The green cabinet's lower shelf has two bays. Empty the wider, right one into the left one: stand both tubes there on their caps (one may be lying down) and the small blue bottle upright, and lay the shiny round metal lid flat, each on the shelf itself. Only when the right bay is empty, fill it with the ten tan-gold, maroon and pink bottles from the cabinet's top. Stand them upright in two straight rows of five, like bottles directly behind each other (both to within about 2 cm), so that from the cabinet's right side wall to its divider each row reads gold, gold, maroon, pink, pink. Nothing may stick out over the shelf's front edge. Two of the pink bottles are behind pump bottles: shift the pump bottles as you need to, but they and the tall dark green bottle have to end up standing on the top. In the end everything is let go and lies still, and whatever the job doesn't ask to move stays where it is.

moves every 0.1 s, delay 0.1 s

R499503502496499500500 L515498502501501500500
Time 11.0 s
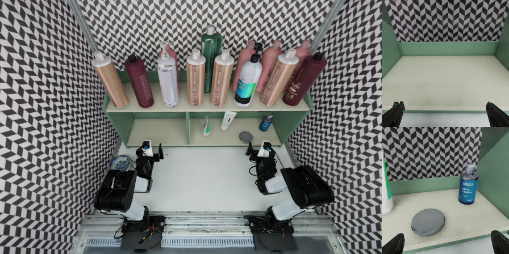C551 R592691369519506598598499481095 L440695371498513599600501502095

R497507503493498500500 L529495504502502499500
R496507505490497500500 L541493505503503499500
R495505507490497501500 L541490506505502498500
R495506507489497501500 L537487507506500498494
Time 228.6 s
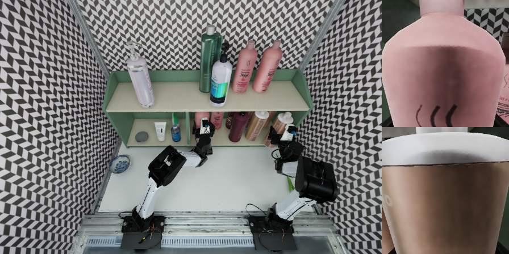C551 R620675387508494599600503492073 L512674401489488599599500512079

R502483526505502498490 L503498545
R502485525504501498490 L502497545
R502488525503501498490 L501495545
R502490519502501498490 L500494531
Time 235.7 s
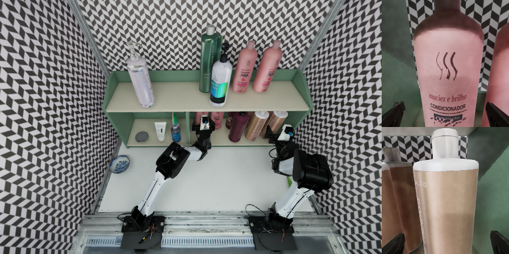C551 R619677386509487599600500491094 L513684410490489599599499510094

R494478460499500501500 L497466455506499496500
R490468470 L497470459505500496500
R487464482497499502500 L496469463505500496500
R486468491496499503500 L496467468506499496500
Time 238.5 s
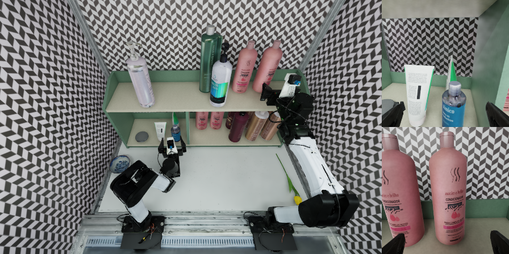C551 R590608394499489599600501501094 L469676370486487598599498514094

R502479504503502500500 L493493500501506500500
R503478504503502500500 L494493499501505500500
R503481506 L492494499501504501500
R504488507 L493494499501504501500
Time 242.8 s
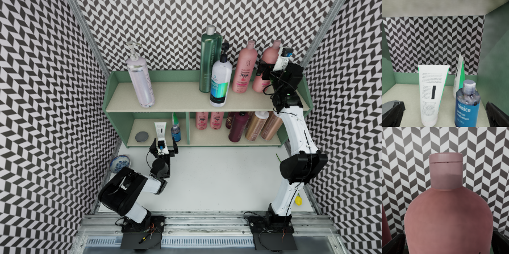C551 R590597424500485599600501500094 L461676369491488599600499509094

R501515510496500500500
R500514509497500500500
R500514509497500500500
R500513509
R500512508
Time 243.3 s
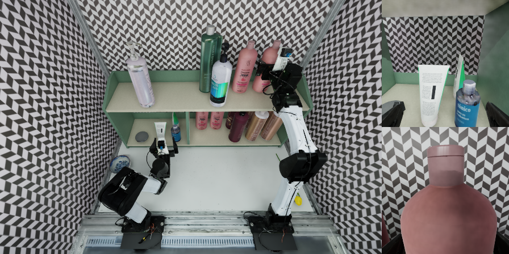C551 R590598425500487599600501500094 L461676369491488599600499509094

R500509506
R500504502
hold
R500497498
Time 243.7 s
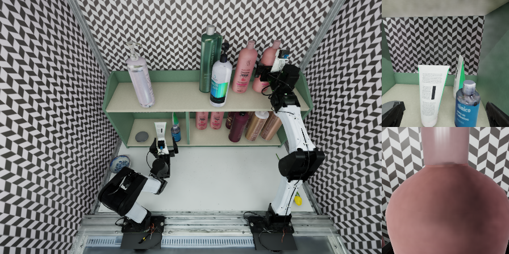C551 R590601427500489599600501500094 L461676369491488599600499509094

R500497498
R500498499
R500498499
R500497499
R500498499
R500498499
R500497499
R500498499
R500498499501500500460
R500498499501500500460
R499498499500500500460
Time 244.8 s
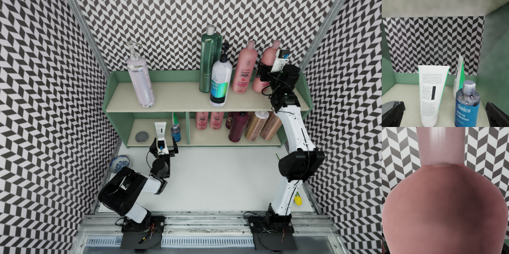C551 R591601427501489599600501499080 L461676369491488599600499509094

R498498499500499500460
R499498499501499500460
R499484498505499500490
R499470498508499500490
R499470498508500500490
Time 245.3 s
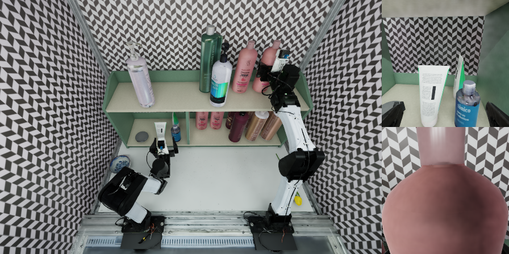C551 R591601427501489599600501499080 L461676369491488599600499509094

R499471496509500500490
R499471492510500500490
R499471491510499500490
R499471491510499500490
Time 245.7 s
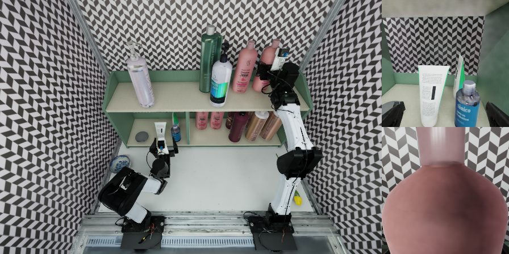C551 R591601429501491600600501499080 L461676369491488599600499509094

R499471491510499500490
R499471492510500500490
R499471492510500500490
R499472491510500500490
R499472490510500500490
R499473490510500500490
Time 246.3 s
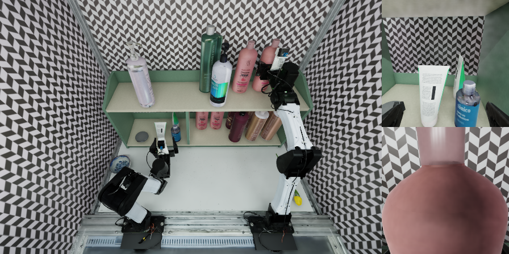C551 R591601429501491600600501499080 L461676369491488599600499509094

R499473490509500500490
R500474490509500500490
R499475491509500500490
R499477491508500500490
R499479491507500500490
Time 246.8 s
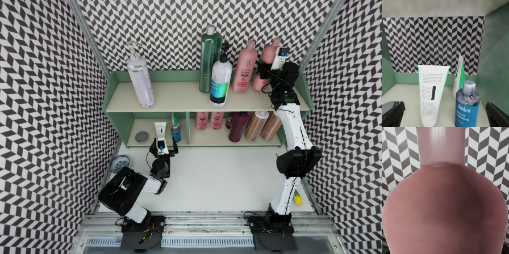C551 R591600429501488599600501499080 L461676369491488599600499509094

R500482492506500500490
R500483492505500500490
R500483492505500500490
R500484493505500500490
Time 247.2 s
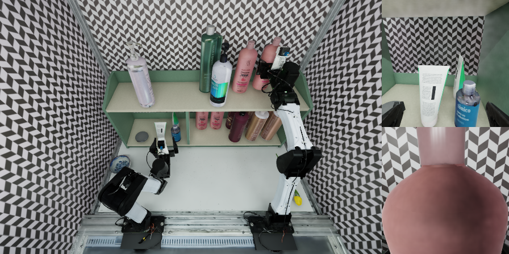C551 R591599429501487599600501499080 L461676369491488599600499509094

R500485493505500500490
R500487494504500500490
R500487494504499500490
R500488494504500500490
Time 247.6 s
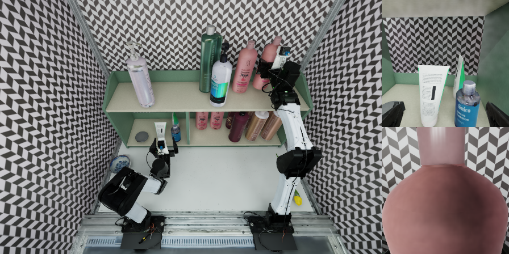C551 R591598428501486599600501499080 L461676369491488599600499509094

R499489495504500500490
R500492497503500500490
R500495499
R500498502
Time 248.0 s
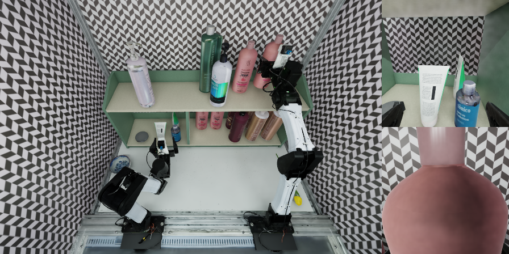C551 R591595427501484599600501499080 L461676369491488599600499509094

R500499502
R500499502
R500499502
R500499502
R500499502
R500499502
R500500502
R500500503
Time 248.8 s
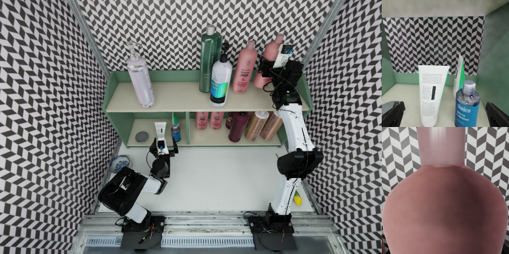C551 R591595426501484599600501499080 L461676369491488599600499509094

R500501503
R500501503
R500501503
R500501503
R500503493
R500506483
R500503469
R500490454503500500490
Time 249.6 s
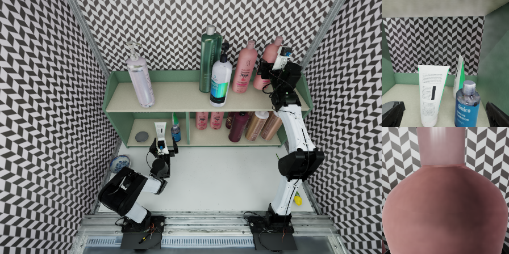C551 R591599426501486599600501499080 L461676369491488599600499509094

R500474443507500500490
R500476440506500500490
R499480442506499500490
R499486445506499500490
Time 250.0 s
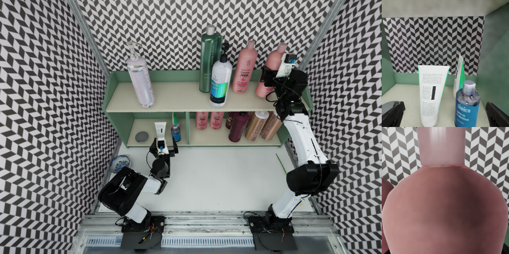C551 R591597409501486599600501499080 L461676369491488599600499509094

R499494449504499500490
R499501452
R499505455500500500490
R500508455499500500490
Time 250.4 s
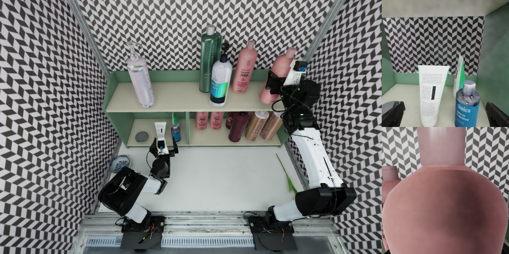C551 R591595395501484599600500499080 L461676369491488599600499509094

R500507456
R501510456
R498517458497501501490
R496524462496502501490
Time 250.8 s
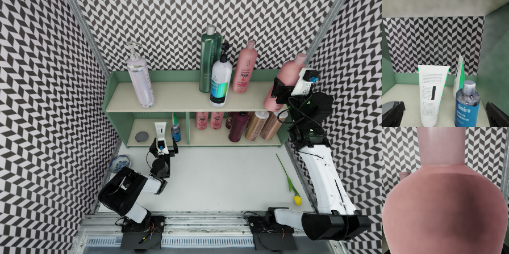C551 R591592379501480598600500499080 L461676369491488599600499509094

R489537474495503501490
R483547487495503501490
R480555502494504501490
R481557511494505501490
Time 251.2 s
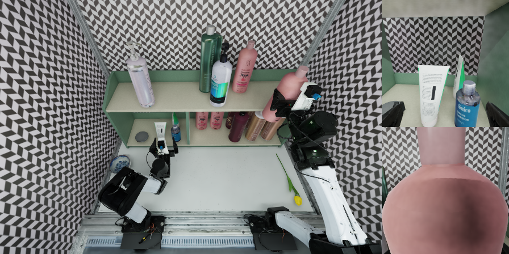C551 R585597366500478598600501500080 L461676369491488599600499509094

R483552513495506500490
R484546508498507500490
R484539506500507501490
R484536505501506501490
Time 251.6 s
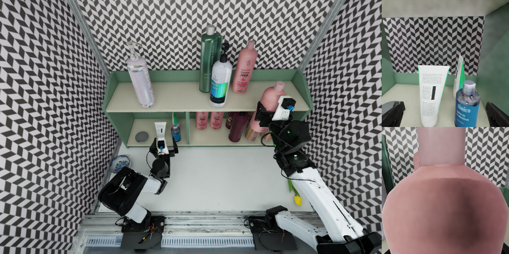C551 R575615368501486599600500499080 L461676369491488599600499509094

R484536506500506501490
R484540509499506500490
R481545510498505499490
R478551509497505499490
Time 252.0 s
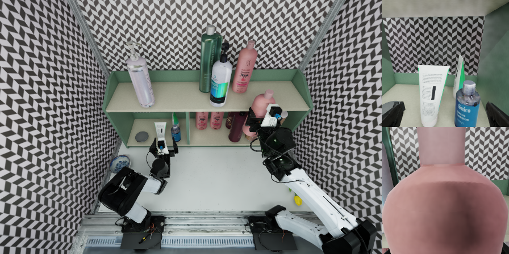C551 R569623368504484599600501496080 L461676369491488599600499509094

R476553507497504499490
R476551505497504499490
R478549503497504499490
R479547502498504499490
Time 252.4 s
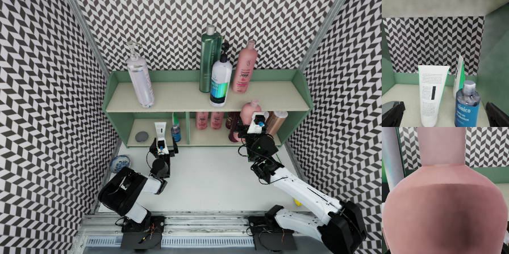C551 R560637369505487599600500495080 L461676369491488599600499509094

R478548501498504499490
R477550501497503498490
R477552500496503498490
R478553500496503497490
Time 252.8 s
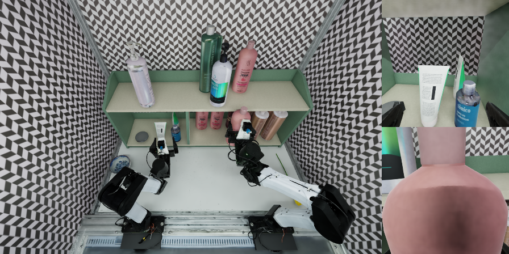C551 R552647370507487599600501493080 L461676369491488599600499509094

R479552499496502497490
R482549499496502496490
R486544498496502496490
R488537498497502497490
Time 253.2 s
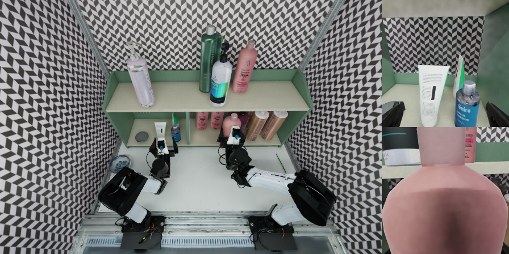C551 R544657370508487599600501492080 L461676369491488599600499509094

R489533497497501497490
R489531498496501497490
R489530498496500496490
R489529500496500495490
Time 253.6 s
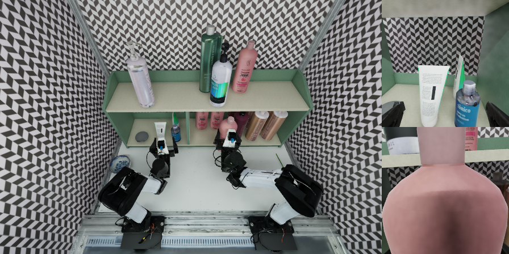C551 R542661369511486598599504490080 L461676369491488599600499509094

R489527500496499495490
R489526501496499495490
R488524501496499495490
R488523501496498495490
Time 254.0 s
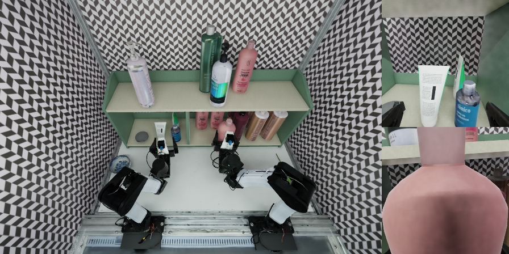C551 R540663369512485598599506489080 L461676369491488599600499509094

R489522501495498494490
R491522501495498494490
R493522502494498493490
R492523502494498493490
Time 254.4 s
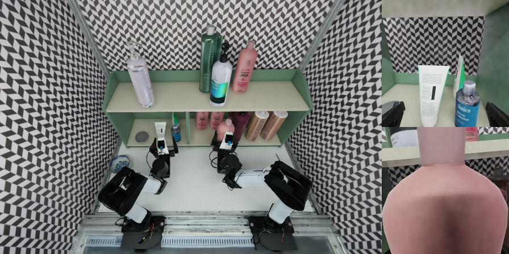C551 R539663369513484598599507488080 L461676369491488599600499509094

R492523502494498492490
R492523502494497492490
R493522501494497492490
R494517501495498494490
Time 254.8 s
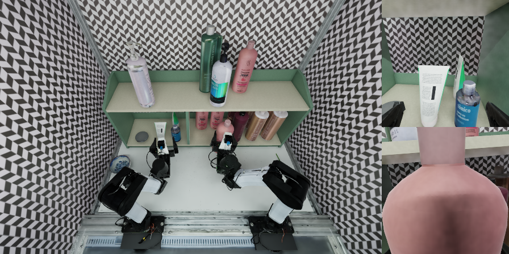C551 R538665369512486598599505488080 L461676369491488599600499509094

R496512500496498495490
R497510499497498496490
R499507499498498497490
R500505499
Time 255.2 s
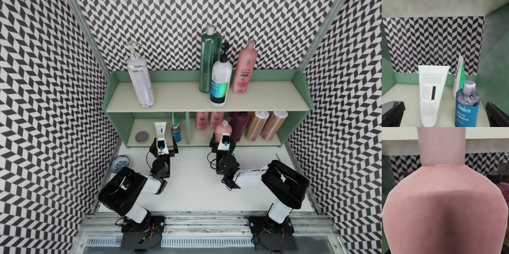C551 R537668369510488599600501490080 L461676369491488599600499509094

R501502499
hold
R502498500
R502498500
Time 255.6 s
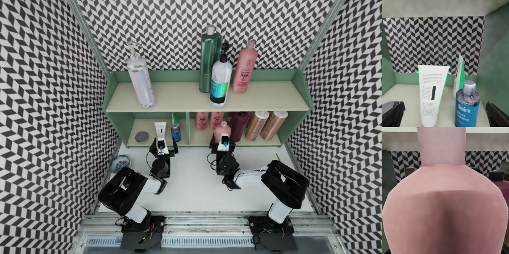C551 R537669369509489599600499491080 L461676369491488599600499509094

R502498500
R502498500
R502498500
R502498500
R502498500
R502498500
R503500514
R505502528
R505504541
R503505549
R498503549
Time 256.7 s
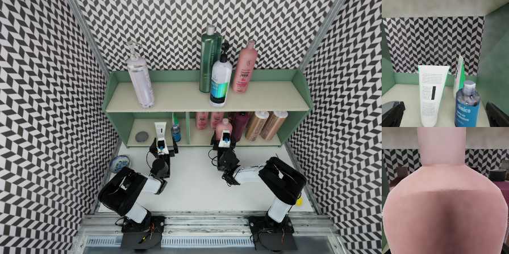C551 R541671379512490599599499488080 L461676369491488599600499509094

R494500547501497501490
R494497546502496502490
R495495544502497502490
R496494533502497502490
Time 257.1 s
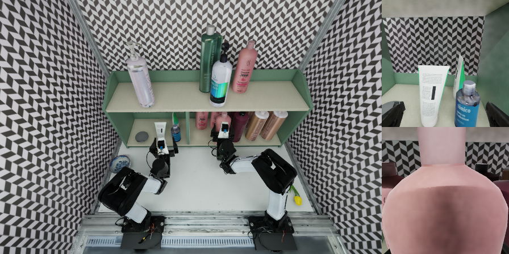C551 R541673393511490599599498489080 L461676369491488599600499509094

R496501524
R496506516501498502490
R496509514
R498506513502500502490
